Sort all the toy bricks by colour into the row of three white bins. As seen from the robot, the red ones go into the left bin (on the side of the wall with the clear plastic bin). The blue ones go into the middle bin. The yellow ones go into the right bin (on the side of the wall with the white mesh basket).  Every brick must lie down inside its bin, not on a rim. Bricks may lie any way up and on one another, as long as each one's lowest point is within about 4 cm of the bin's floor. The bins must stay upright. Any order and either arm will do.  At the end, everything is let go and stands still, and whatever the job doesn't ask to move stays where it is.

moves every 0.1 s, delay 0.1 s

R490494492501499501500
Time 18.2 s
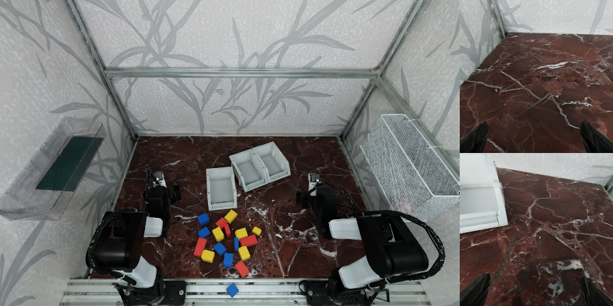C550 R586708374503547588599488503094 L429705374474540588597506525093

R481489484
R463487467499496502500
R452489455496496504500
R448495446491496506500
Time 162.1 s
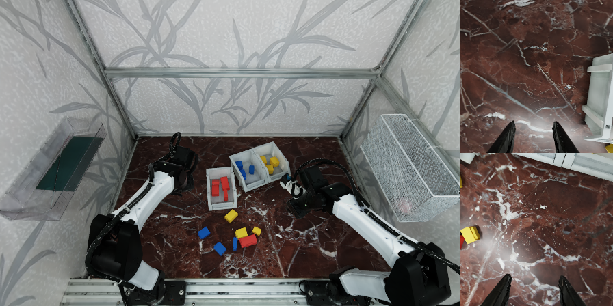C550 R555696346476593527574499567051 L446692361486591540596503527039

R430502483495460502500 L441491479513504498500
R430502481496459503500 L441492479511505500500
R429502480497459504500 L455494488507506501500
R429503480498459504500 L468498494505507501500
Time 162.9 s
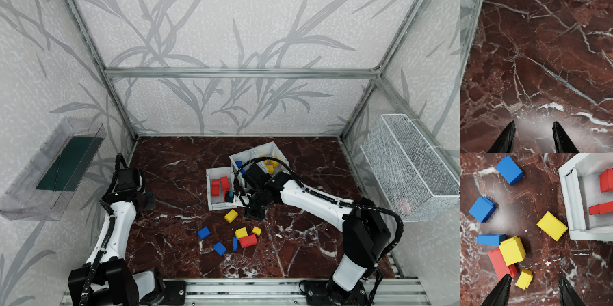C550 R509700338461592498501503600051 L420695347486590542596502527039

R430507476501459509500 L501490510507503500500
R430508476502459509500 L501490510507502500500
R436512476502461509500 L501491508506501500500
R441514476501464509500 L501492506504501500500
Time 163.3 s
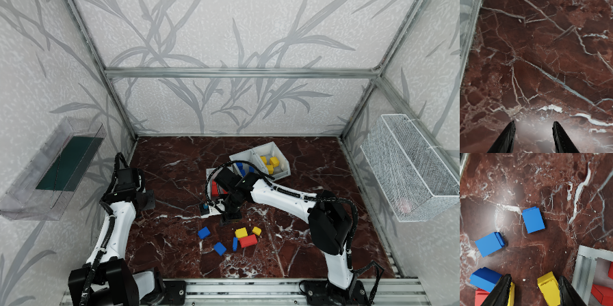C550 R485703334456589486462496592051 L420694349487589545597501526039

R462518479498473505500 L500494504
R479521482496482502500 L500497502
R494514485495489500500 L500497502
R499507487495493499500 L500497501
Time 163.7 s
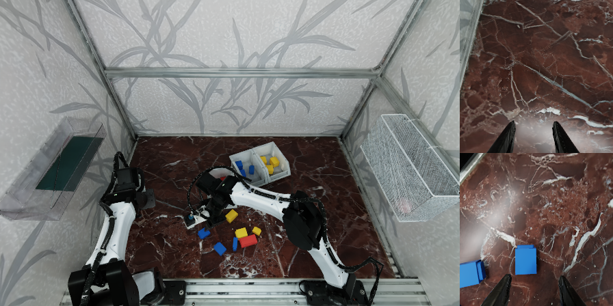C550 R475709332456587478444493583051 L420693350488588546597501525039

R499500489496495500500 L500497501
R499498489496497500500 L500497501
R500500489496497499500 L499498501
R500500489495498499500 L500498501
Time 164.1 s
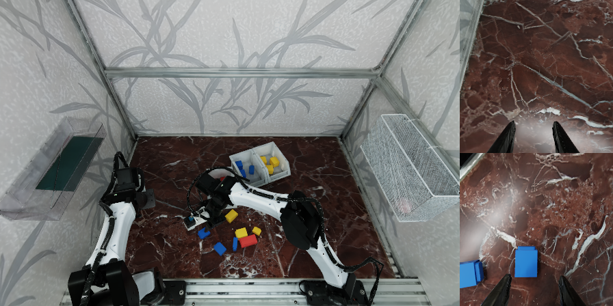C550 R474710331457587476442493581051 L420693350488588546597501525039

R500500490496498499500 L500498501
R500501492497499500500 L500498501
R501502495
R501502498
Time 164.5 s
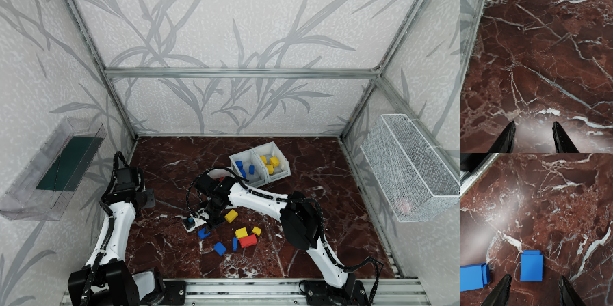C550 R474709329457586473440495580051 L420693350487587547597501525039

R502503500
R502503500
R502503500
R501503500
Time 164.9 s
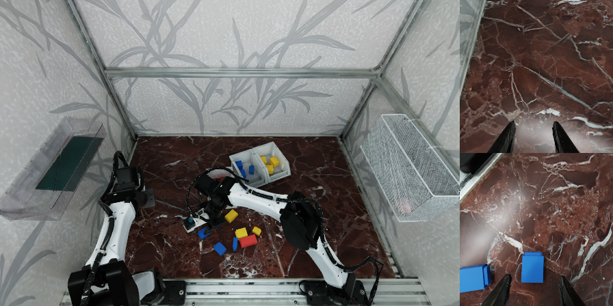C550 R474710328457586472440496580051 L420692350487587547597501525039

hold
hold
hold
hold
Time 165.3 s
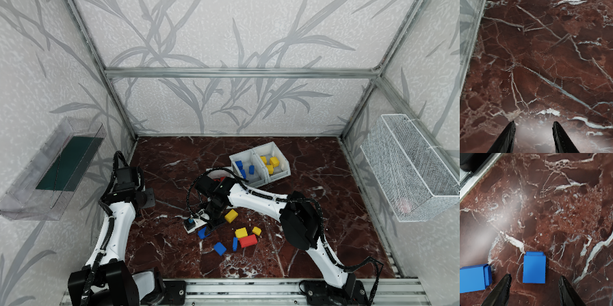C550 R474710328457586472440496580051 L420692350487587547597501525039

hold
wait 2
R501508501499500498500
R501516501498500497500
R501526501498500496500
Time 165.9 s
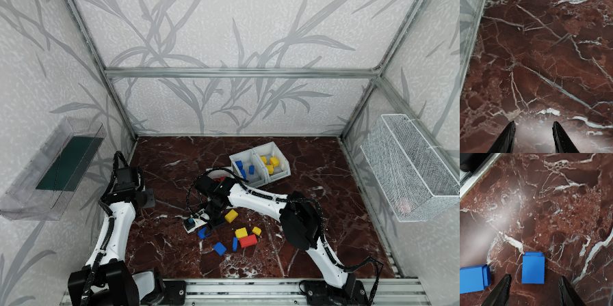C550 R474711328457586472440496580051 L420693350487587547597501525039

R500532501497500495500
R499528502498500496500
R499522502
R497510503
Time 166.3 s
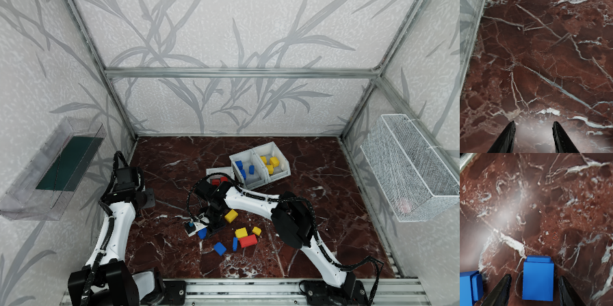C550 R475720328462587469440502580051 L420693350487587547597501525039

R497502503
R498501503
R499501502
hold
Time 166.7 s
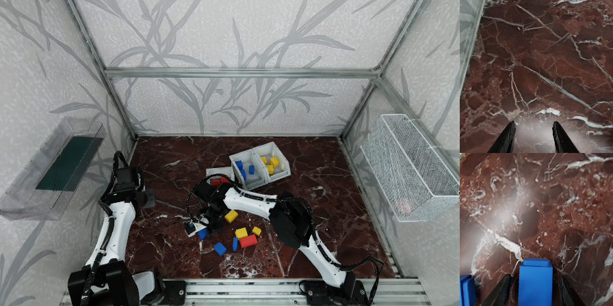C550 R474722328462587470440502580051 L420693350487587547597501525039

hold
hold
hold
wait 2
R500498502
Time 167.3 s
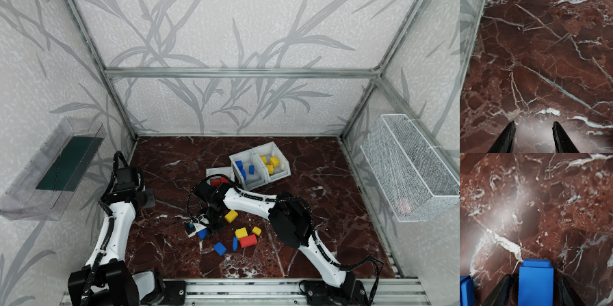C550 R475722328462587469440502580051 L420693350487587547597501525039

R499498502
R500498501
hold
hold
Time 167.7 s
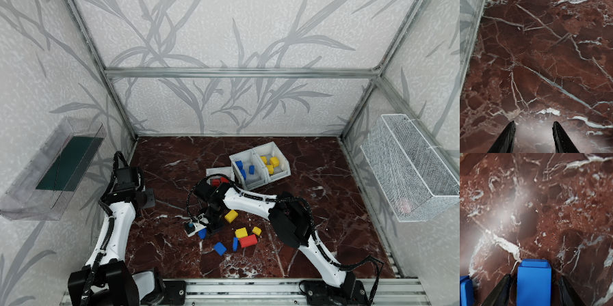C550 R474722328462587470440502580051 L420693350487587547597501525039

hold
R501500500500500499460
R501500500500500499460
R501500500500500500468
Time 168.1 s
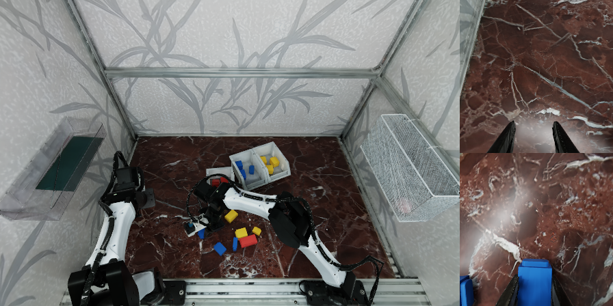C550 R474722328462587470440502580032 L420693350487587547597501525039

R500500501500500500470
R500500500500500500470
R500500500500500500470
R501479503502501502490
R501459506504503504490
R511440517505511502490
